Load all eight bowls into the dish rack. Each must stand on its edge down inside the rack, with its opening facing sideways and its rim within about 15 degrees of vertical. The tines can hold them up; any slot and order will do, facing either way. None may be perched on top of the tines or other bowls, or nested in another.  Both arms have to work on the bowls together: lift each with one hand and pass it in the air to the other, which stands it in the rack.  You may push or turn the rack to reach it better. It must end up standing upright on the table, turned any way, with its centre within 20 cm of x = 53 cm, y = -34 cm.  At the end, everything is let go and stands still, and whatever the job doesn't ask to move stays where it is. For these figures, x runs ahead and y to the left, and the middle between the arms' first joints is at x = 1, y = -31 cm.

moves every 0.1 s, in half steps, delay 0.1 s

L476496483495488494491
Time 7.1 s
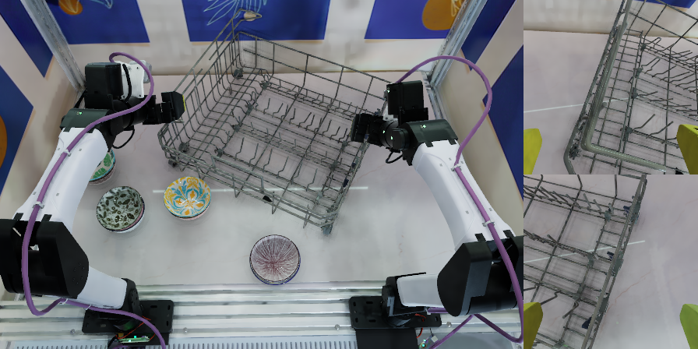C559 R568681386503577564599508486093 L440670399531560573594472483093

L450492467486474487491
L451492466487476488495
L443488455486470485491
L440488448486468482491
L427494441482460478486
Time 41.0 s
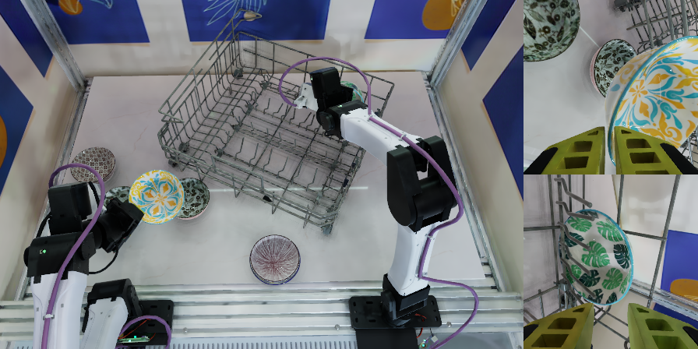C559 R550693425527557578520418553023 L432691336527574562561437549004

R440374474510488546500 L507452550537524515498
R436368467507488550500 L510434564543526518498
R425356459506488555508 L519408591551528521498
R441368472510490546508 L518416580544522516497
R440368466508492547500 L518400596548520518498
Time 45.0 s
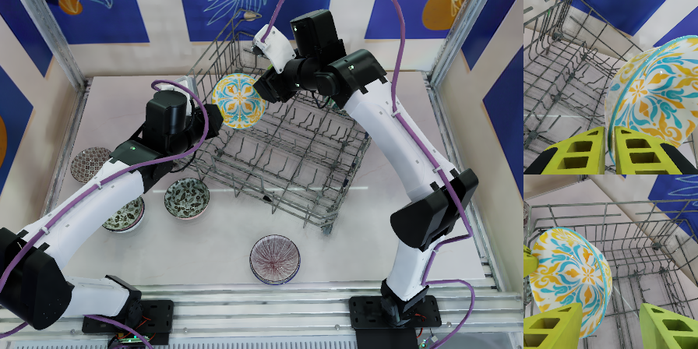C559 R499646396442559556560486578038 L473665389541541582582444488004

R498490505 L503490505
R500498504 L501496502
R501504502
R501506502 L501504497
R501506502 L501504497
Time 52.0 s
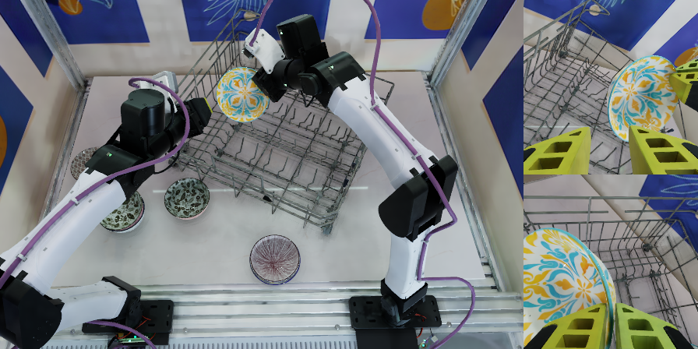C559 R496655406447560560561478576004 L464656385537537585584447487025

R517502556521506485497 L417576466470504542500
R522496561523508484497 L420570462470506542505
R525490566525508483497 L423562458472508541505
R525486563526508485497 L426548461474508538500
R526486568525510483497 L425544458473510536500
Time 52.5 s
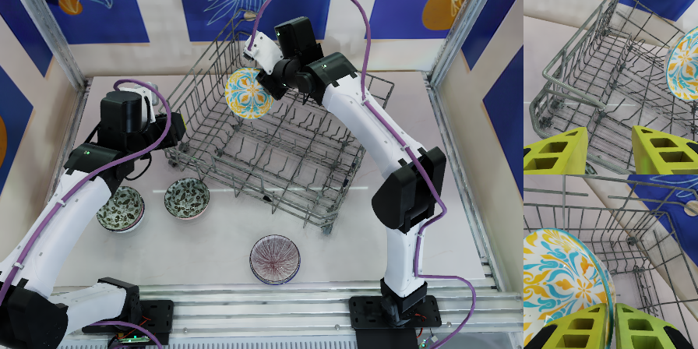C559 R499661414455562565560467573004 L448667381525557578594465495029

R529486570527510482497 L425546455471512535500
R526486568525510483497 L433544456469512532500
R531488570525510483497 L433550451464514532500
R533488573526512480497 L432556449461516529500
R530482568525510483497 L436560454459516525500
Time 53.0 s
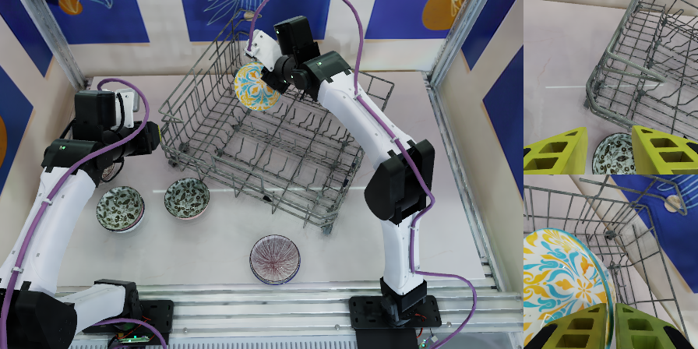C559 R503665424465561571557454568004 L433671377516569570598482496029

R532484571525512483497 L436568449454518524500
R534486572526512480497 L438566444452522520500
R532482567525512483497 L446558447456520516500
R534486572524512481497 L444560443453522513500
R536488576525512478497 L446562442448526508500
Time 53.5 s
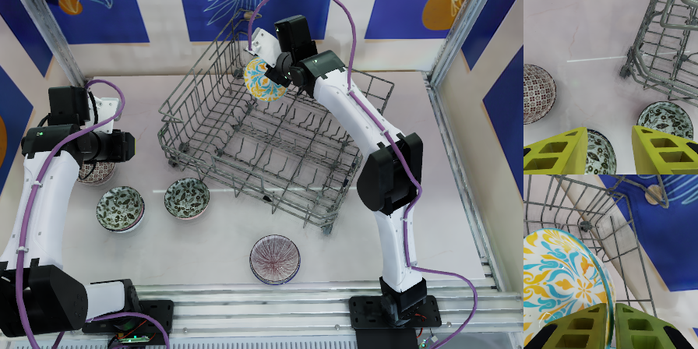C559 R507669434475558578554442561004 L418678372509583555600494493029

R534482568522512482497 L452556446453524504500
R537488569523514479497 L453560443450526499500
R539490572523514479497 L454560440450528494500
R535486565522512482497 L461554446455524491500
R536490567525514483497 L463560445452526486500
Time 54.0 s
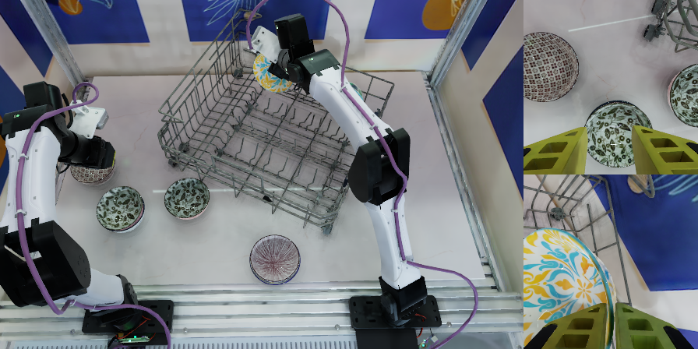C559 R511672445484554583549431554004 L404686368509593535599496485029

R537490564525514483497 L467560445455528482500
R534486563526514485497 L469558448456526480500
R528480555526514489497 L480560447460524478500
R524472544525512492497 L496552448466522477500
R520466535524510494497 L504544451471518479500
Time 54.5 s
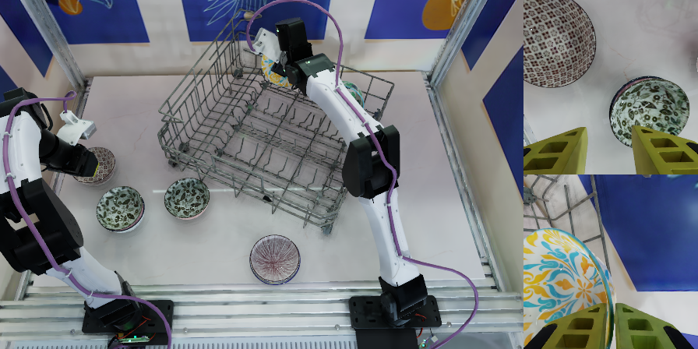C559 R515678454493549587545423547004 L393695366516597517596488476029

R518466531523510497497 L510536454474514480500
R519474528520510499497 L512532458474512480500
R517488525514510497497 L515530459474510480500
R518498522512508496497 L515526459476508479500
R518504522509508495497 L514524457477506480500
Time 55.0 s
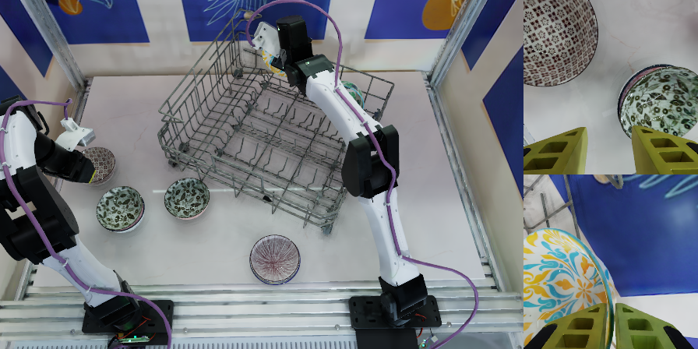C559 R515673457494540591545420538004 L390701365520597511594484470029

R520506521509508495497 L514524457477506480500
R519506520509508495497 L517522458477506480500
R518504518507508496497 L521518458477504480500
R516502514507508496497 L524512459478504482500
R516502514505508497497 L527510460478502482500
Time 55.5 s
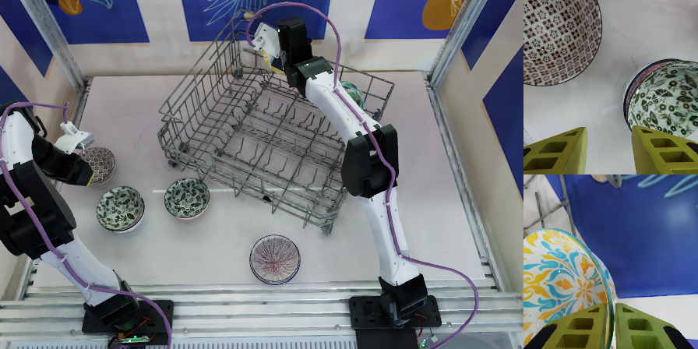C559 R515674459495538592545418537004 L389703364522597508593482469029

R517500512505508497497 L527510460478502482500
R517500512505508497497 L527510460478502482500
R514502511505506497497 L525508460481502485500
R511502508 L519502468485500488500
R506504504 L516498474488500490500
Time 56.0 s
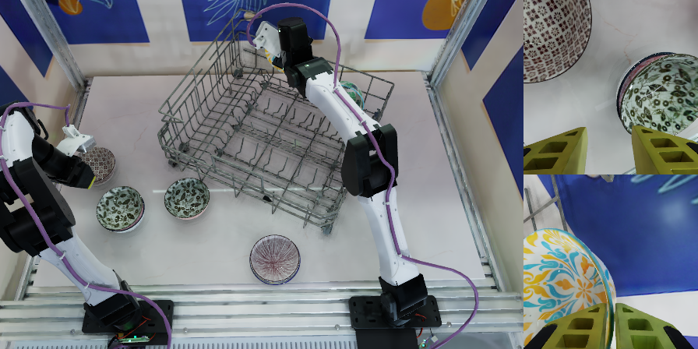C559 R517674460498536593545417533004 L390705362526596503592476469029

L512500480492500493500
L508500489494500496500
L504502494
R497498499
hold
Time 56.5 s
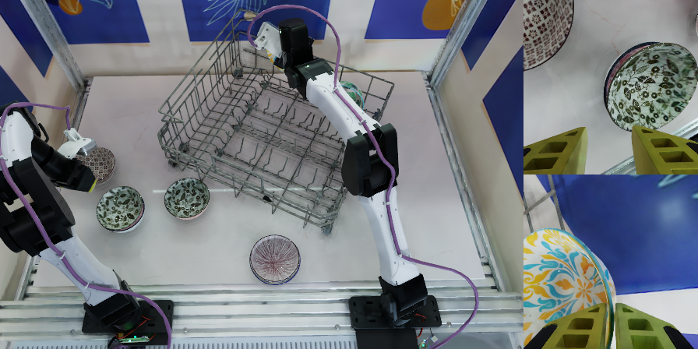C559 R518674461499535593545417532004 L392704359530596499591472470029

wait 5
R493506495501494493497 L503520496503500501500
R489512492503488483497 L508536494
R491522491502488486497 L508542494507500501500
R491512491504490491497 L503530505513500503500
R493492495509494500497 L497520515516500505500
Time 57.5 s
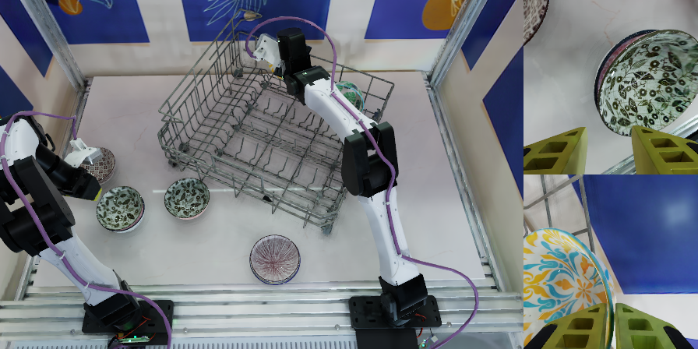C559 R517684460499539592537415537004 L394710355533594494590467471029

R491476496513494504497 L496514518519500506500
R491476496514496506497 L499522516517500507500
R491482496513496507497 L504528516517500507500
R492482497513496507497 L503522519517500507500
R495488498510496506497 L501512524517500507500
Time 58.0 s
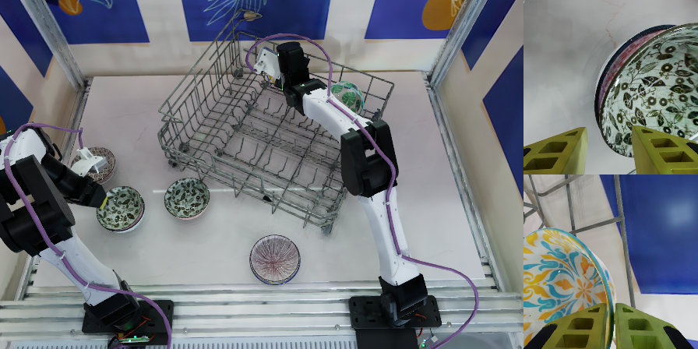C559 R517692460499539592535414537004 L395718354533594495590467471029

R493494499507496505497 L497500526517498507500
R493500499507496505497 L498496523515498508500
R494508501505496504497 L501494520513498507496
R496520500 L502490517512500505500
R495524498 L501488515512500505492
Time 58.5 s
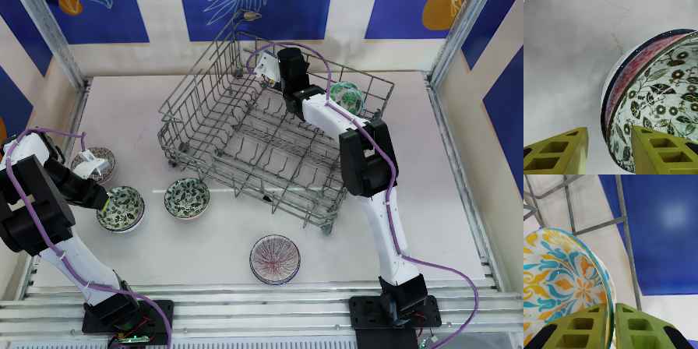C559 R517694460498534594537413533004 L395720355532595497590469470027

R495528498 L501488515512500505494
R495526498 L499488516512498505478
R495522498 L500488513509498504480
R495518498 L500490509506498504493
R495516498 L498494505504500503494
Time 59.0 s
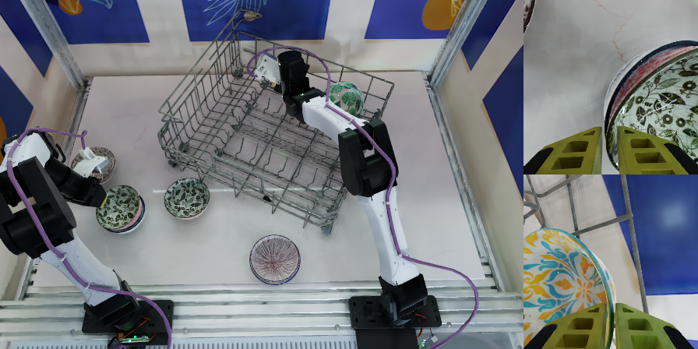C559 R517696460498534594537413532004 L396719356531595501591471470008

R495516498 L497496504504500503494
R495514498 L497496504
R495514498
R495512498
R495510498
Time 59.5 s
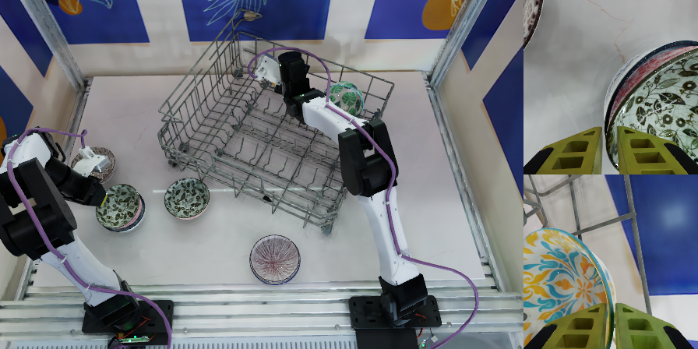C559 R517697460497534594537413532004 L395719357530595502591472470008

R495506498 L500490500
R496504497 L500480500
R496504497 L500464500
R497504499 L500452500
L501450497
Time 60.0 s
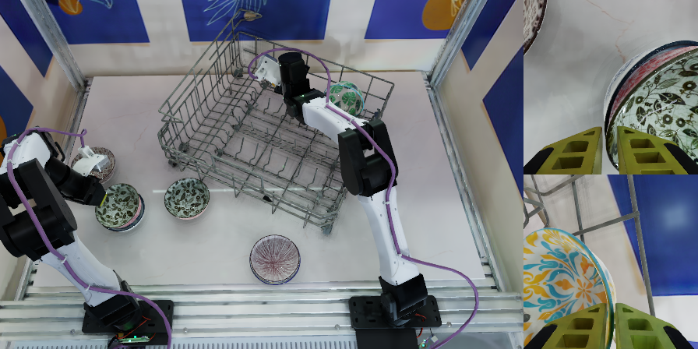C559 R517697461497534594537413533004 L395718358529596503591474469008

L505450493
L510456484493500495494
L512458483492500493494
L510460484493500495494
L510460484493500495494
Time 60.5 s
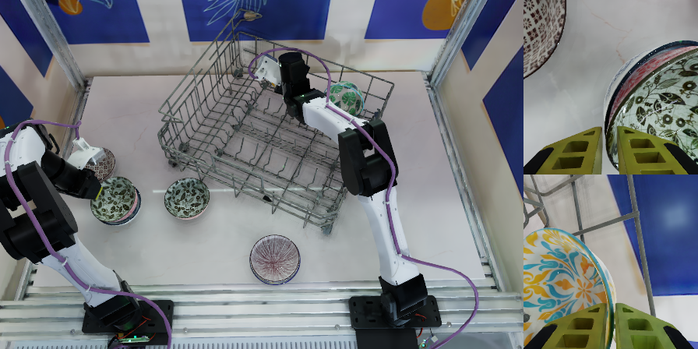C559 R517697461497534594537413533004 L394712359528596505592475469008

L509460487493500495494
L509460487493500495494
L508466485493500495494
R502496499 L510474484493500495494
R502496499 L510478484493500495494
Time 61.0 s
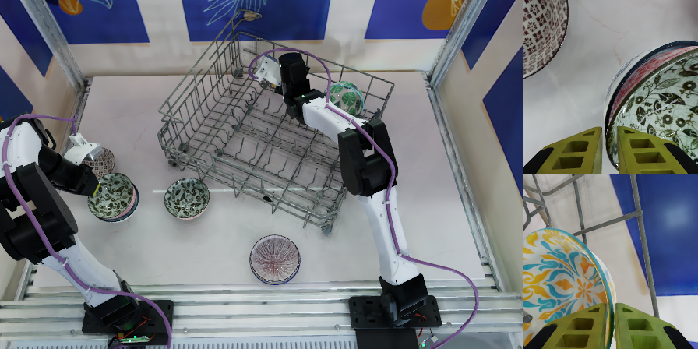C559 R517698461497534594538413533004 L394709359528596505592475469008

L508480485494500496494
R502496499 L509480487495500496494
L507480487495500496494
L507482487495500496494
L506488490
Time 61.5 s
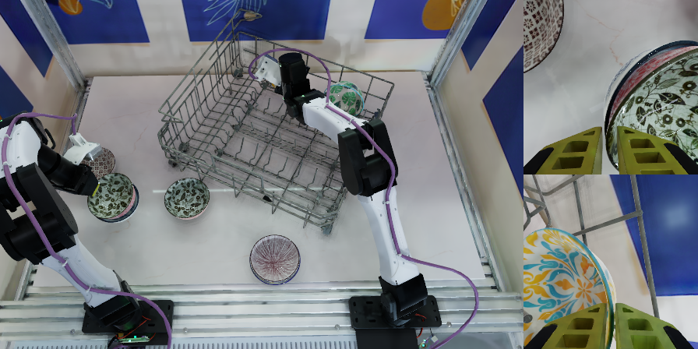C559 R517698461497534594538413533004 L394707358528596504591474469008

L506496490
L504500495
L502500499
hold
hold
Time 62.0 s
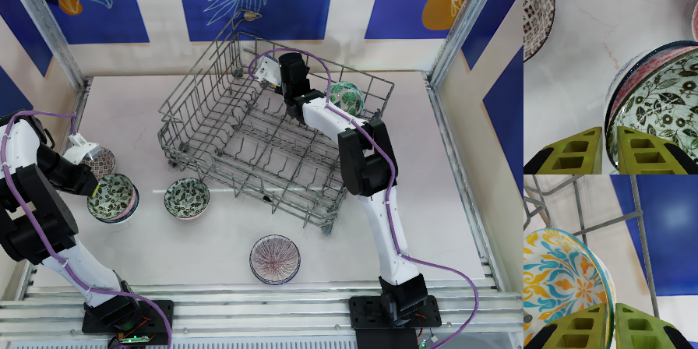C559 R517698461497534594538413533004 L395706357530595502591472470008

hold
L501520502
L501540502
L501560502
L499576503
L497566508
L495554512
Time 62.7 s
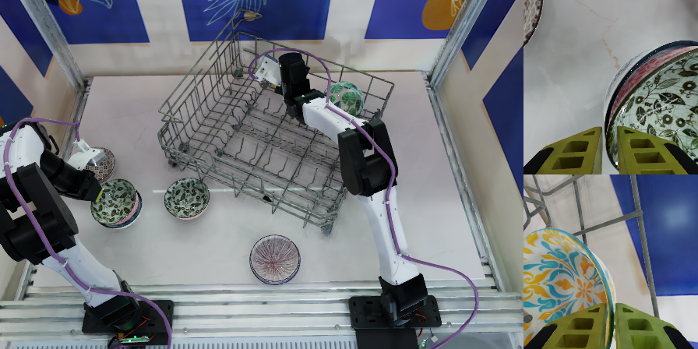C559 R517698461497534594538413533004 L396711356530595501591471470008

L495546512
L497546508
L500542504499500498514
L501538502498500496514
L499536503496500497511
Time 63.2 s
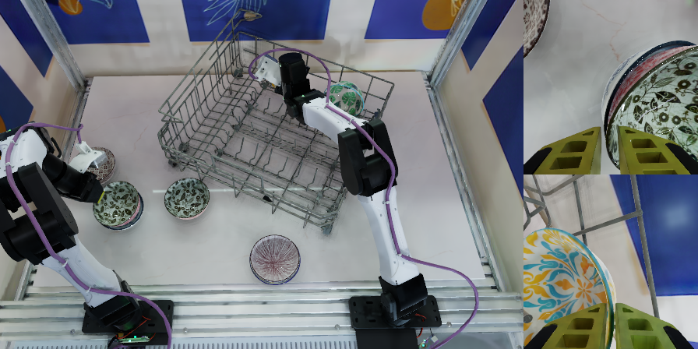C559 R517698461497534594538413533004 L396714357529596504591473469015

L498538501
L496538500
L496538500
L486510498496500502506
L477474498498500501506
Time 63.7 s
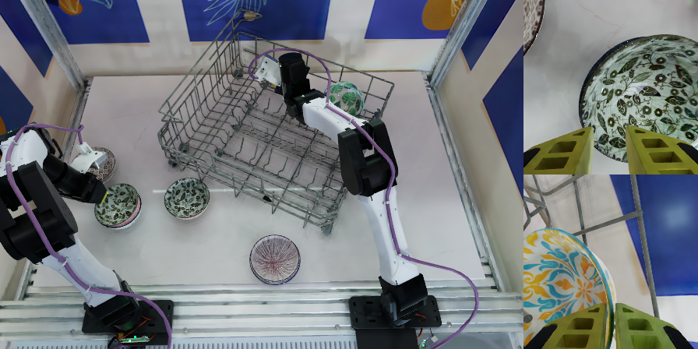C559 R517698461497534594538413533004 L396715357531595503591471470022

L469440500500502504510
L465416498499502503507
L478438489
L494468479492504497500
L502492477489504496500
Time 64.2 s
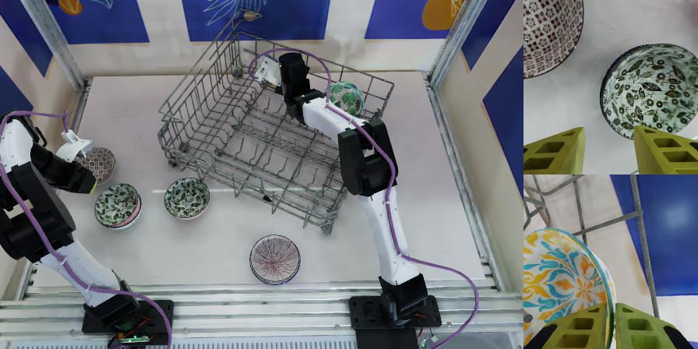C559 R517698461497535594538413533004 L391706360529595507592474469032

L500496482491502500500
L498496487494502501500
L496496488494502501500
L495496491
L493498495
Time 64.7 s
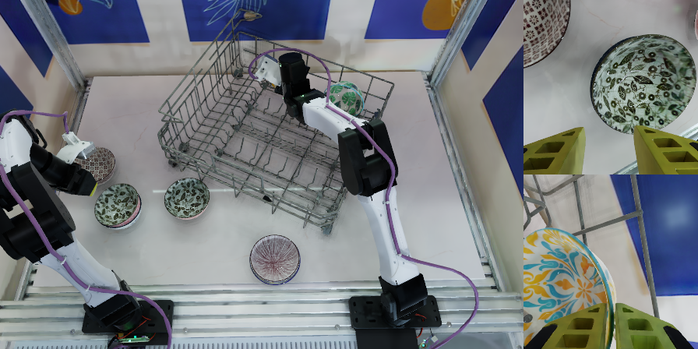C559 R517698461497535594537413533004 L392705358531595504591471469032

L494500496
L495500498
hold
hold
hold
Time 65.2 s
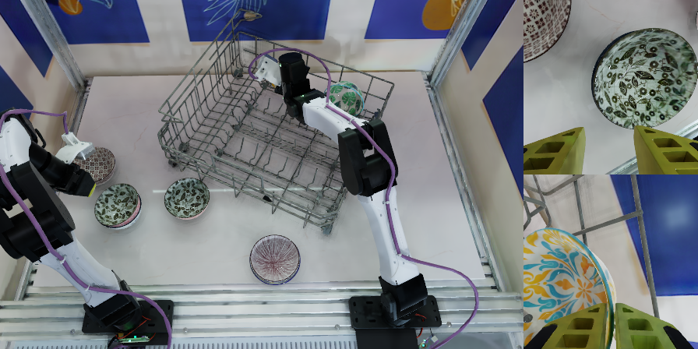C559 R517698461497535594537413533004 L392705357530595502591472469032

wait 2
L505500497496484502500
L508500494495468503500
L512500489492454506500
L518500486490446507500
L518494491494442510500
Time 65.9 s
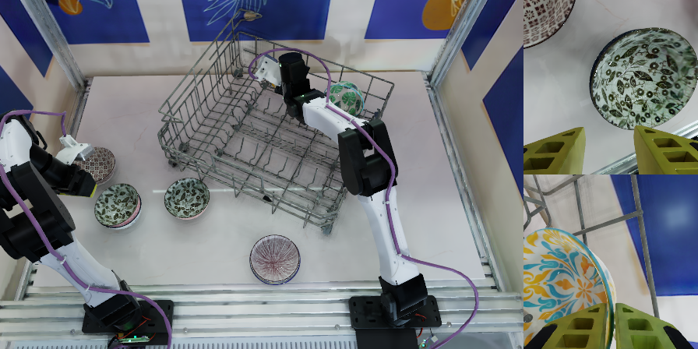C559 R517698461497535594537413533004 L392706355530595500594470482032

L514490497497440513500
L515494499499440512500
L513496500499440512500
L512498501499438512500
L512496501499438512500
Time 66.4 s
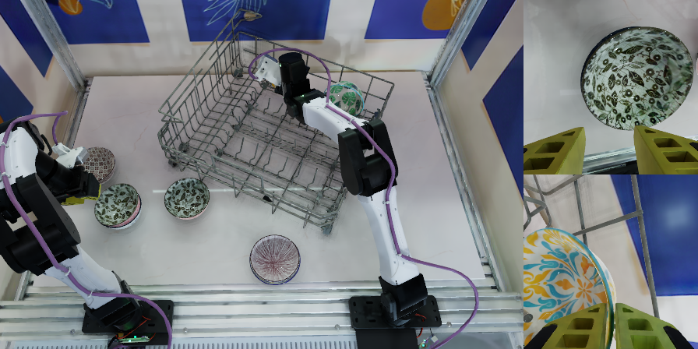C559 R517698461497535594537413533004 L395705352526596503595474517032

L512496501501438511500
L512496501501438511500
L510498502503438510500
L510498502503438510500
L510498502505438509500
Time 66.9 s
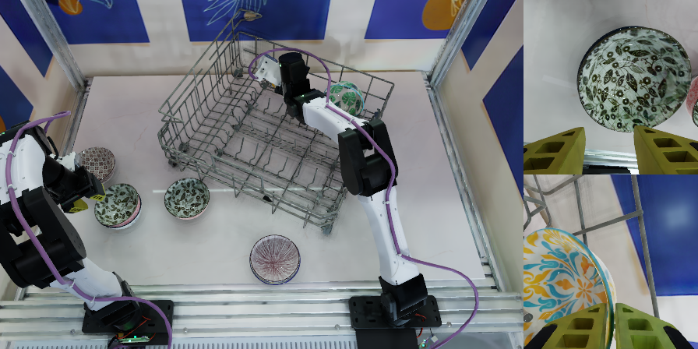C559 R517698461497535594537413533004 L398705350522597506584479550032

L510498502505438509500
L510498502506438508500
L510498502506438508500
L510498502506436508500
L509498504508436507500
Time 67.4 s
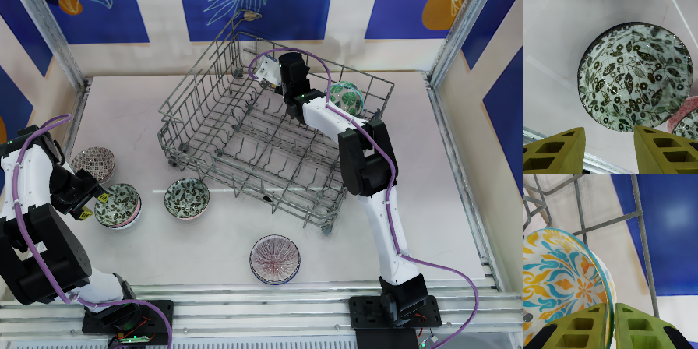C559 R517698461497535594537413533004 L401705347517598509562482576032

L509498504508436507500
L508498503510436506500
L508498503510436506500
L508498503511436504500
L508498503511438504500
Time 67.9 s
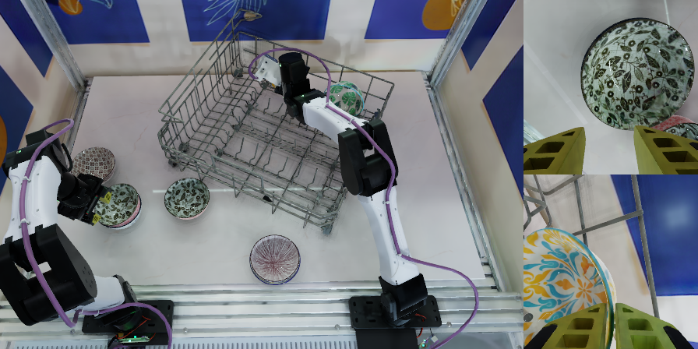C559 R517698461497535594537413534004 L405704345513598513531483593032

L510500502511438504500
L510500502513438503500
L510498502512436501500
L509498500513436500500
L509500500513436500500
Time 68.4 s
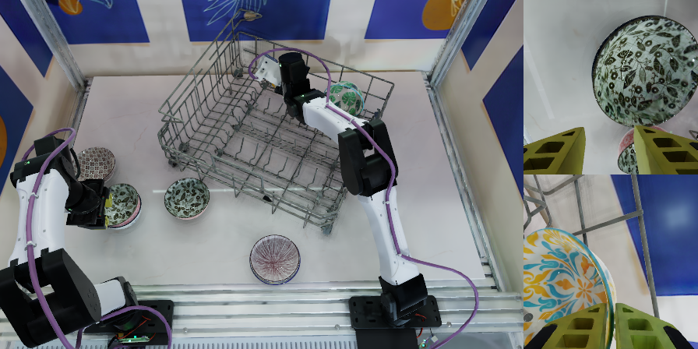C559 R517698461497535594537413534004 L408704342510598517497483598032

L511500499513438500500
L510500502513444498500
L505500504513452500500
L505502504513456500500
L505502504513458500500
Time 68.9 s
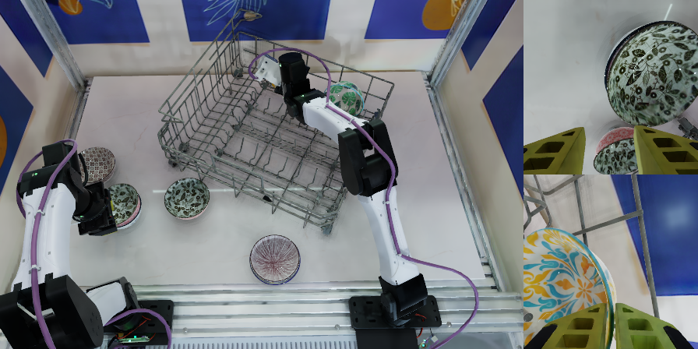C559 R517698461497535594537413534004 L412704340507598521467482593032

L506502504515458499500
L503502505513466500500
L498502510513476503500
L496502513511486504500
L494502514512490505500
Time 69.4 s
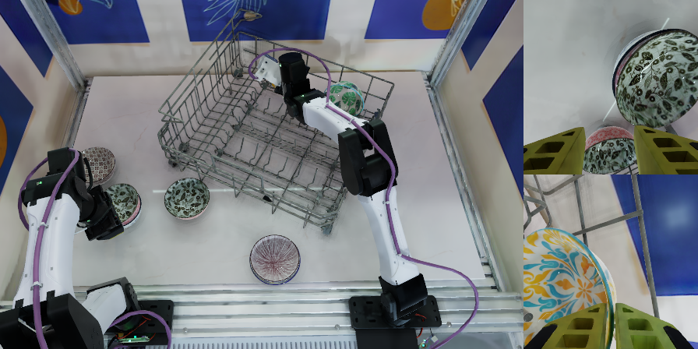C559 R517698461497535594537413534004 L413703338505597524450482585032

L496502513512494505500
L494502514512496505500
L495500512509496504500
L495498512506498504500
L497500508
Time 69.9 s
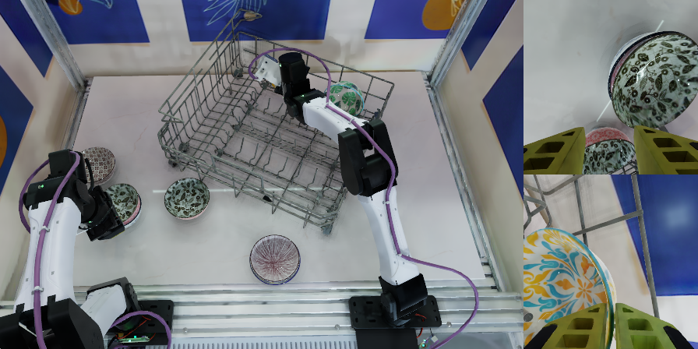C559 R517698461497535594537413534004 L413704339503596527448479583032

hold
hold
hold
hold
L501528506496500497500
L502556517491498496500
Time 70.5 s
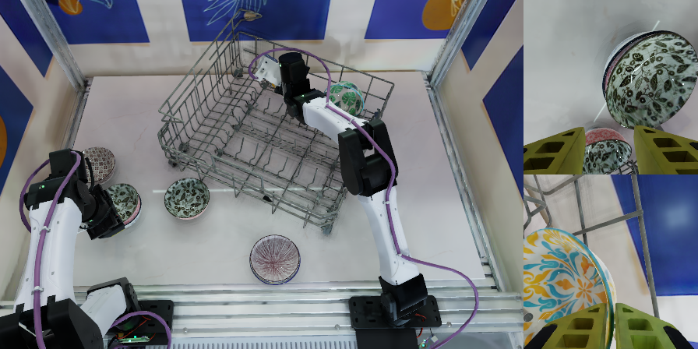C559 R517698461497535594537413534004 L413704340502596528448477582032

L500556518491498496500
L500550522494498496500
L498544523
L498534519
L498530514
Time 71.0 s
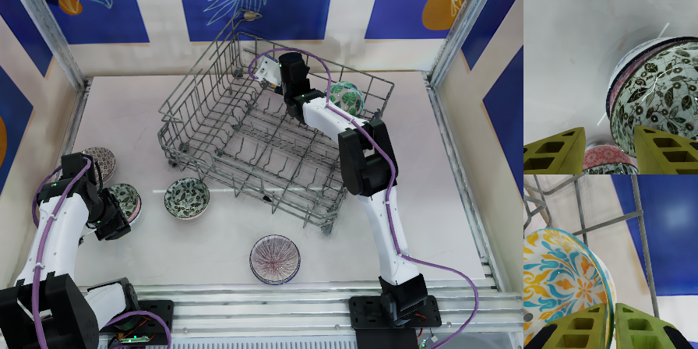C559 R517698461497535594537413534004 L413714342504597524447482583032

L499520512
L500514509
L500510504499500498493
L501508502497500499493
L500508500497500499495
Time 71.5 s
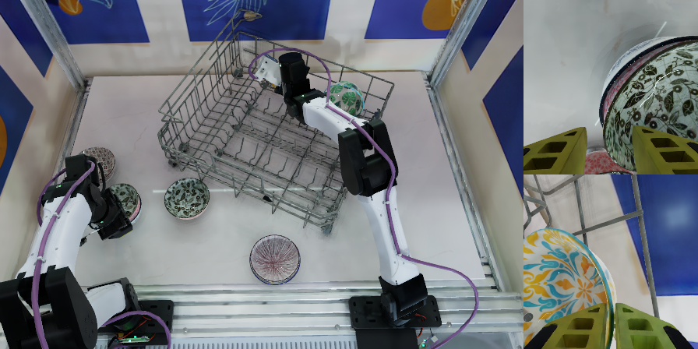C559 R517698461497535594537413534004 L413716344503597526447480582028

L501508497
L501508497
L501508497
L501506497497500499495
L499502498497500499495
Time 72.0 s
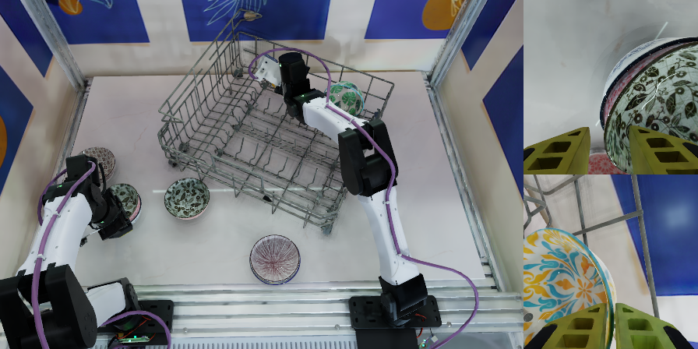C559 R517698461497535594537413534004 L413717344504597525447481582024

hold
hold
hold
hold
L500498500500500500480
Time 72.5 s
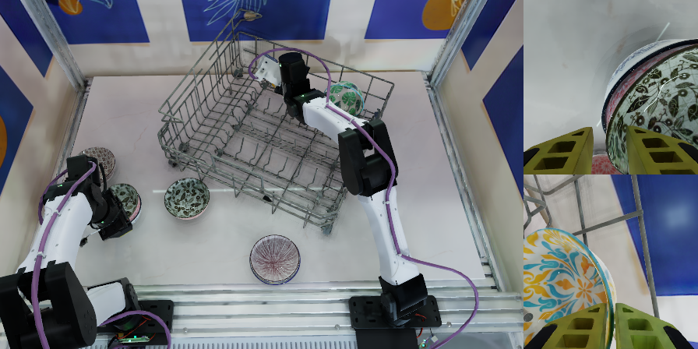C559 R517698461497535594537413534004 L413718344504597524447482583021

L501498502502500499480
L501496502502500499494
hold
hold
L502496504
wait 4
L499488503
L499480503
L499462503
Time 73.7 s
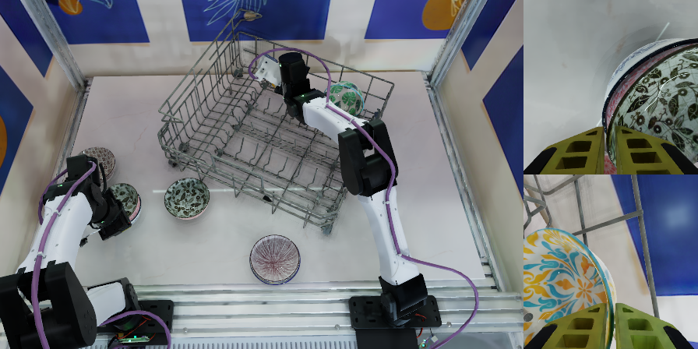C559 R517698461497535594537413534004 L413717344504597524447482583005

L500448500
L500432500
L500420500
L500438496
L501464493
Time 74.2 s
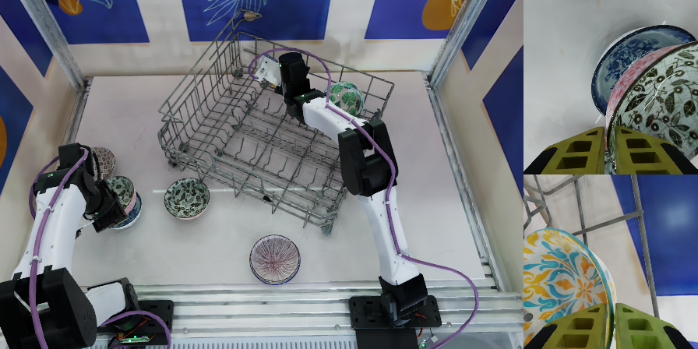C559 R517698461497535594537413534004 L413708345504597525447481582005

L503486487
L502490490
L501490497
L498488501
L499488503
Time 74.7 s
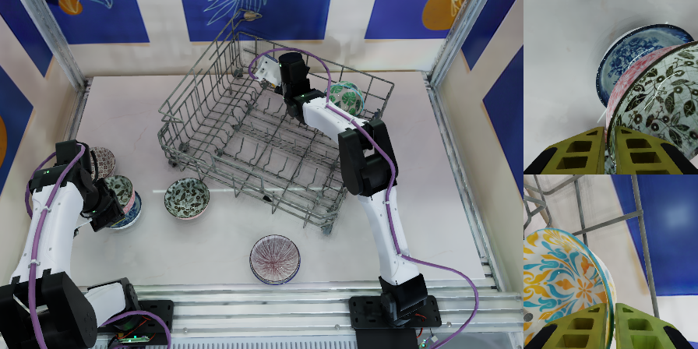C559 R517698461497535594537413534004 L413706344504597523447483583005

L497490504
L497494504
hold
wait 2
R500500500500500500514 L503470501501508511497
R501500502500500500511 L508440503503516519497
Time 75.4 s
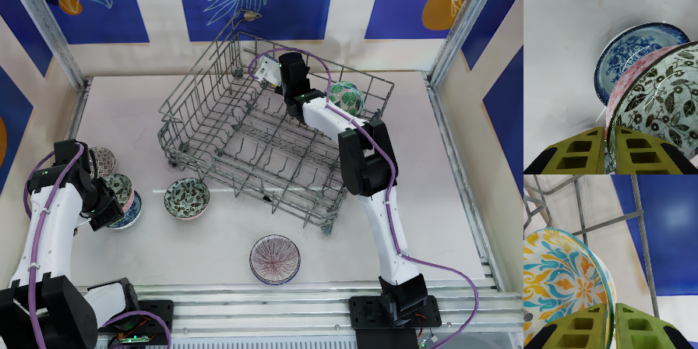C559 R517698461497535594537413534005 L413704344504597524447481583005

R501498502500500500508 L508438503503518519497
R497494495 L510450497504524525497
R496490488 L509466491499528534497
R489474465 L512472492499532538497
R478460444 L506470499504530538497
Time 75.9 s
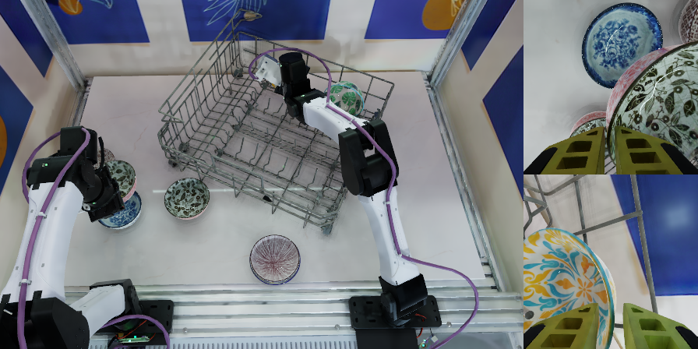C559 R518697460496535593537414534015 L417693345496596529463472588005

R474458444 L496476505506522533497
R475448443499500503504 L496474509507522537497
R489450443494500505500 L500470513511526539497
R505462435483500506506 L507462519516532544497
R508468428475498508500 L507458523519532546497
